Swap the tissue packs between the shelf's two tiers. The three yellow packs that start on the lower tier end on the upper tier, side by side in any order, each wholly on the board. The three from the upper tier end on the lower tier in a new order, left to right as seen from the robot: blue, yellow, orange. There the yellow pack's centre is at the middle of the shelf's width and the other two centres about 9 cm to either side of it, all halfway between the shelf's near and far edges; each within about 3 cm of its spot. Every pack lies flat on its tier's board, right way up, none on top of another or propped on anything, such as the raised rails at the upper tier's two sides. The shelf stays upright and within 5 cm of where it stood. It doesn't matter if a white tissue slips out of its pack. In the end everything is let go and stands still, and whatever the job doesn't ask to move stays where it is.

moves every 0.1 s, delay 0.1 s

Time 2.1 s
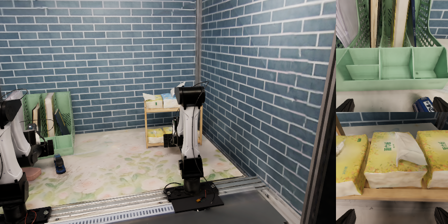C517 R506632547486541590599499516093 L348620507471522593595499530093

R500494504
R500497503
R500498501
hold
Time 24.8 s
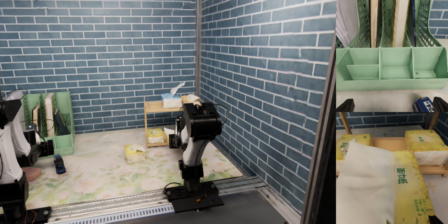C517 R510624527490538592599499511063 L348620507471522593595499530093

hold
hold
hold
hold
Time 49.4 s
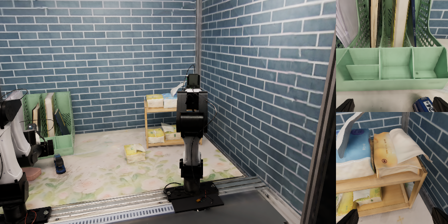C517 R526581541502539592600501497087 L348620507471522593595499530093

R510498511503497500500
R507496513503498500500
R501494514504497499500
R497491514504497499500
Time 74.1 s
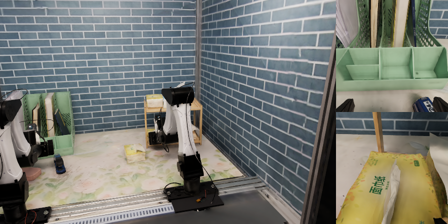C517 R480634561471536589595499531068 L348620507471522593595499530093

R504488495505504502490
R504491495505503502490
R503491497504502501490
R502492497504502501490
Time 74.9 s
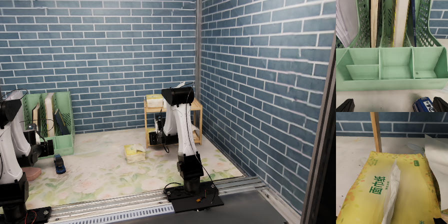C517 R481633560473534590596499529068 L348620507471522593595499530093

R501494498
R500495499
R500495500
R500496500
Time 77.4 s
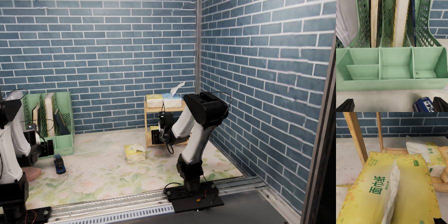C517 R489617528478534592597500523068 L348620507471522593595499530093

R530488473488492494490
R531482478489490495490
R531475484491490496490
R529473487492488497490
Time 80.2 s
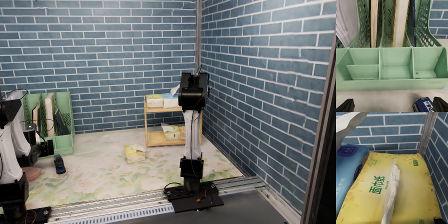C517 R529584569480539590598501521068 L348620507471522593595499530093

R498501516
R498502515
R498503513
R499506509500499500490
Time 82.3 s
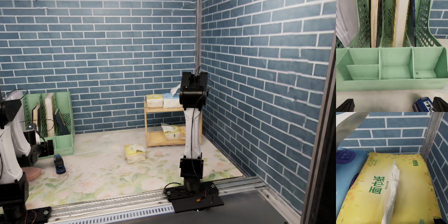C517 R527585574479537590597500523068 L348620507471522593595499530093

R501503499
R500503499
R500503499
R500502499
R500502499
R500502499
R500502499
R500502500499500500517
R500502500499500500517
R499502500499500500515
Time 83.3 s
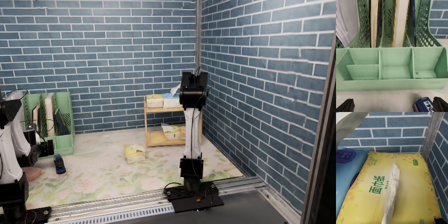C517 R527585574478537590597500523070 L348620507471522593595499530093

R501498501
R501497501
R502497501
R505490497502501499500
R508482494504501499500
R507482487504500499500
R506482480503499499500
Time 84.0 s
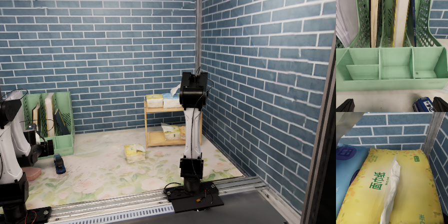C517 R527586574478538590597501524084 L348620507471522593595499530093

R505482473503499499500
R503482471503498499500
R503481467503498499500
R503481464
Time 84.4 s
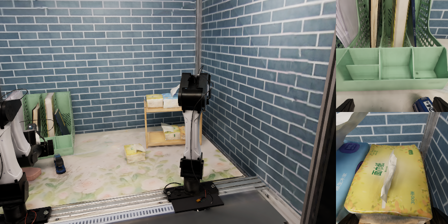C517 R529584568478538590597501524084 L348620507471522593595499530093

R500480458502498499500
R498480454502497499500
R496484467502497499500
R498488467502499499500
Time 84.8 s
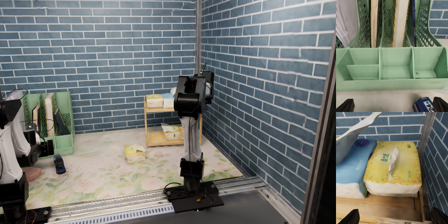C517 R531579555477537590597501524084 L348620507471522593595499530093

R500492466501501499500
R496495465501506499508
R489492469502510499508
R476495479503511499500
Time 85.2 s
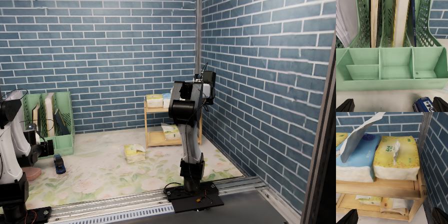C517 R531579547479538590597501523088 L348620507471522593595499530093

R467499486503512500500
R476500492503511501500
R480497496504510501500
R481493500506509501500
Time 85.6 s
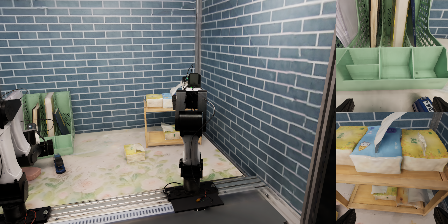C517 R516581540481539590598500520092 L348620507471522593595499530093

R483490501507507500500
R486492506506505500500
R494492511505506500500
R494495514505504501500
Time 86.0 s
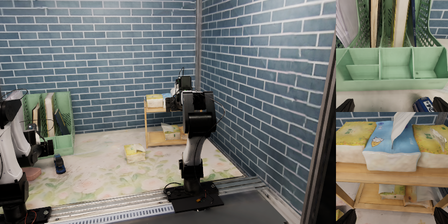C517 R509584540483540590598500519092 L348620507471522593595499530093

R494496513504503501500
R497491513505502501500
R499488513506502501500
R499486513506502501500
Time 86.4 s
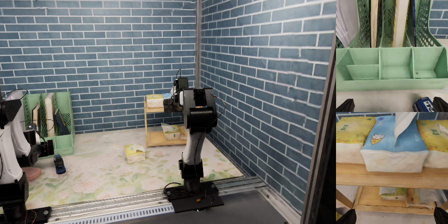C517 R507587543484542589598500518092 L348620507471522593595499530093

R498483513507502501500
R498479511508501501500
R499478511508501501500
R499477512508502501500
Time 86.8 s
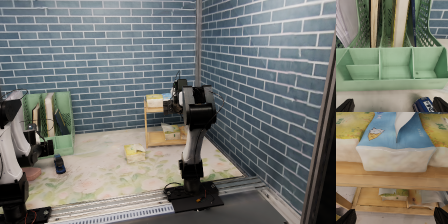C517 R506590545484544588598500518092 L348620507471522593595499530093

R499477512507502501500
R499476510508502501500
R500475508508502501500
R500475506508502501500
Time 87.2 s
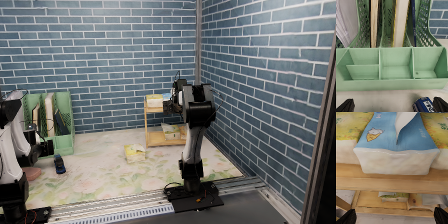C517 R506590547484545588598500518092 L348620507471522593595499530093

R501476506508502501500
R501476506508502501500
R501476506508502501500
R500478505507501501500
R500485503505501501500
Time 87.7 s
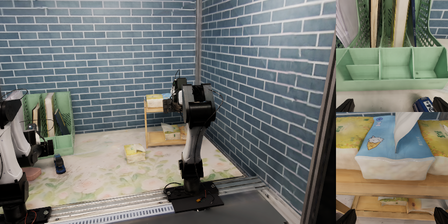C517 R506587548484541590598500517092 L348620507471522593595499530093

R500492501
R500498500
hold
hold
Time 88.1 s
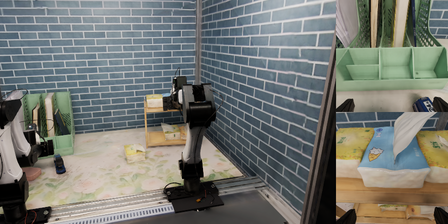C517 R506584549485538591599500516092 L348620507471522593595499530093

R500499507501501500500
R499499516502502500500
R497501525
R496505530
R496506527
R496505523500501500500
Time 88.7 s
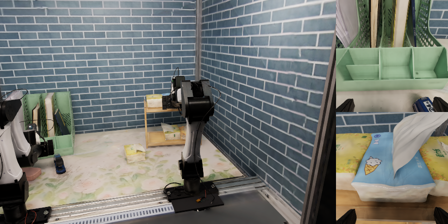C517 R505585556486537592599500515092 L348620507471522593595499530093

R496503520
R497503518
R499504514
R499505512
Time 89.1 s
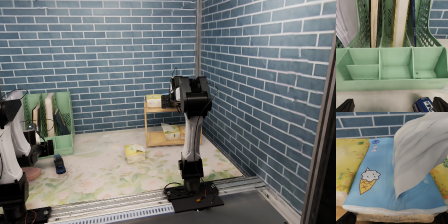C517 R504585562487537592599500515092 L348620507471522593595499530093

R499505511
R499506511
R499506510
R498506510
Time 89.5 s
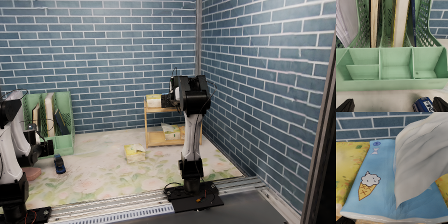C517 R503585565487536592599500514092 L348620507471522593595499530093

R497507511498499500500
R498507509
R499507506
R499507503
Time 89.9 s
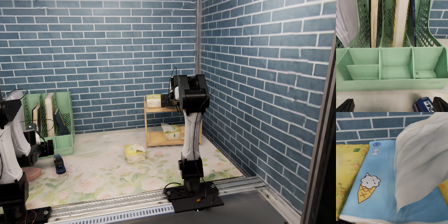C517 R503585567487536592599499514092 L348620507471522593595499530093

R499507503
R499506503
R499506502
R500506501
R500505500
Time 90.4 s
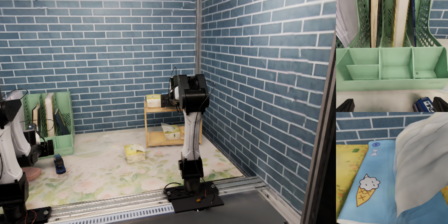C517 R503586568487536592599499514092 L348620507471522593595499530093

R500505500
R499504499
R499503499
R499503499
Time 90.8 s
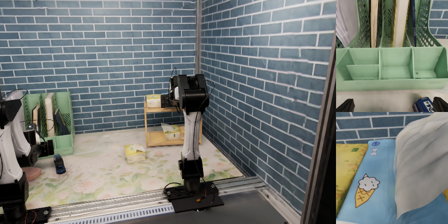C517 R503586568487537592599499514092 L348620507471522593595499530093

R499503499
R499502498
R500502499
R501502499
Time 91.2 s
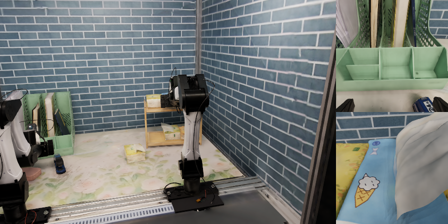C517 R503586568486537592599500515092 L348620507471522593595499530093

R501502499
R500502499
R500502499
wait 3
R501501499500501500468
R501500499500501500468
R501501499500501500476
R502501499500501500477
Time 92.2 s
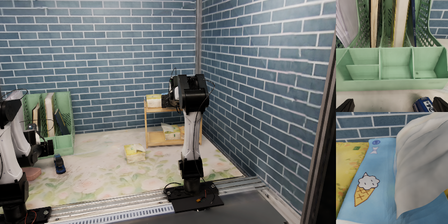C517 R502587568486537592599500515083 L348620507471522593595499530093

R502501499500501500477
R502501499500501500477
R501501499
hold
R501492496501500500490
R502482492503500500490
R501485494502500500490
R500488496
R500489500
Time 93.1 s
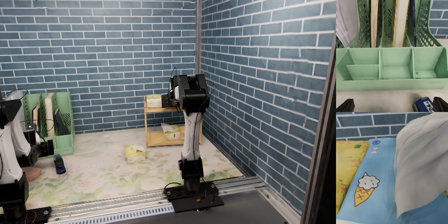C517 R503586566486538591599500515083 L348620507471522593595499530093

R500488501
R500488501
R500488501
R500488501
R500488501
R500489501
R500489501
R500489501
R500489501
R500490501
R500491501
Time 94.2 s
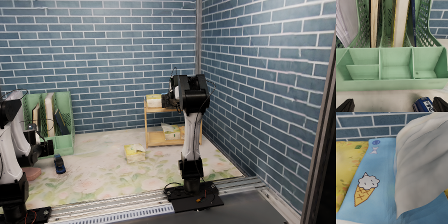C517 R503586566486538591599500515083 L348620507471522593595499530093

R499492501
R499494502
R500494502
R500495502
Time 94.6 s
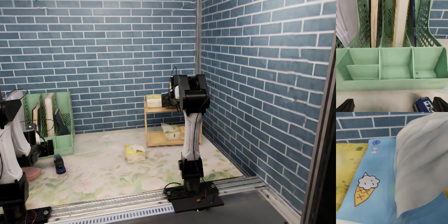C517 R503585566486537592599500515083 L348620507471522593595499530093

R500496501
R500497501
hold
hold
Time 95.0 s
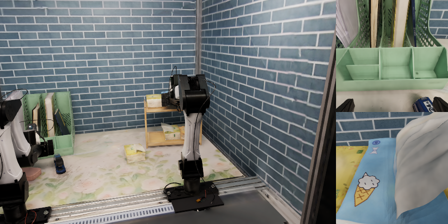C517 R503584566486536592599500515083 L348620507471522593595499530093

hold
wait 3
R501503490499501500490
R503505480498501500490
R506506467497501500490
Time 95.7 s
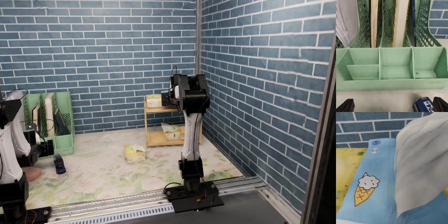C517 R503582566486535593599500515083 L348620507471522593595499530093

R507514459495501500490
R507522455492501499490
R507529453489501499490
R506531460488501499490
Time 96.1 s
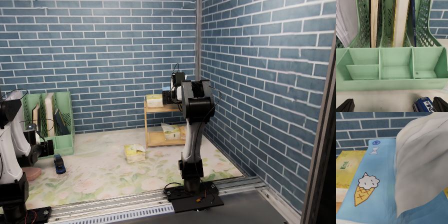C517 R504577556486530594599500515083 L348620507471522593595499530093

R506532459488501498490
R506533458487501498490
R506535456487501498490
R506533454488501499490
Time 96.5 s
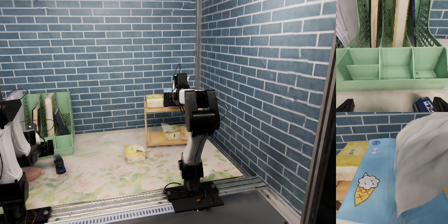C517 R507577541487531594599499514083 L348620507471522593595499530093

R505533453488502499490
R505534458488502499490
R502540461489502499490
R501546463490503499490
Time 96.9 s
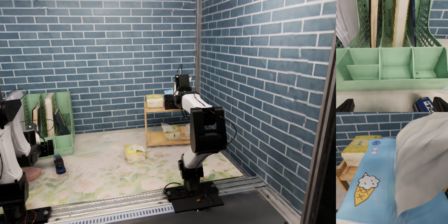C517 R508576529487530594599499514083 L348620507471522593595499530093

R494559469492503499490
R490564477494503500490
R488566489494503500490
R489561497496504501490
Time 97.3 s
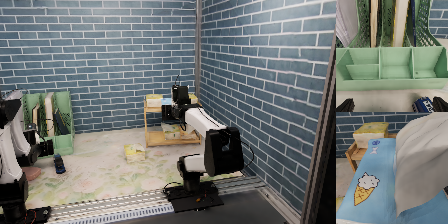C517 R504584517484529594599500517083 L348620507471522593595499530093

R492547502498504501490
R492542502499504501490
R491541503499503500490
R488547503498502499490
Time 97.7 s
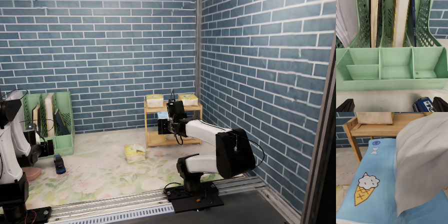C517 R499601515483532593598501518083 L348620507471522593595499530093

R492543502496502498490
R491538502498501500490
R489532501502500502490
R491526501
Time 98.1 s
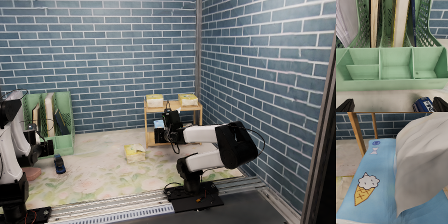C517 R495611516482534592598500519083 L348620507471522593595499530093

R492527503499499500490
R494521506499499500490
R495519505
R497519506
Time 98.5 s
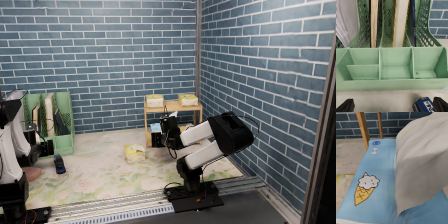C517 R491616517479532592598501522083 L348620507471522593595499530093

R498514507
R498509508
R498509508
R498507505
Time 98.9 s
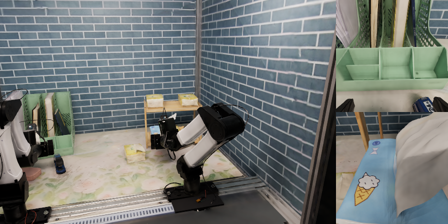C517 R490620520479534592598501522083 L348620507471522593595499530093

R500508505498499498490
R500509505497500497490
R501512505496500496490
R501512503496500496490
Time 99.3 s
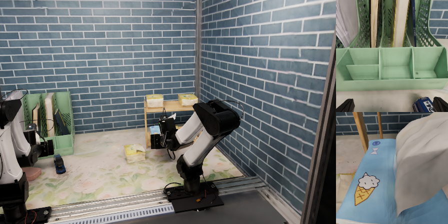C517 R490621522480534592598500522083 L348620507471522593595499530093

R502510501497500497490
R502509500497500498490
R501509500497500498490
R501509500497500498490
R501509499497500498490
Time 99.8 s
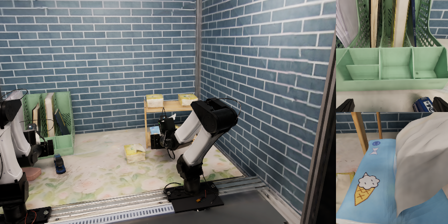C517 R490622522480536591598499521083 L348620507471522593595499530093

R501508499
R501505499
R501505499
R501503499
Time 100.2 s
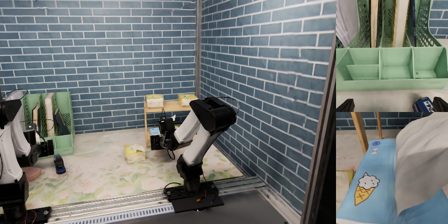C517 R490623522481537591598499521083 L348620507471522593595499530093

R501503499
R501502499
R501502499
R501502499
R501502499
R501502499
R501502499
R501502499
R501502499
R497500505501499501490
R493497512503498502490
R490496517503498502490
R488491520505498503490
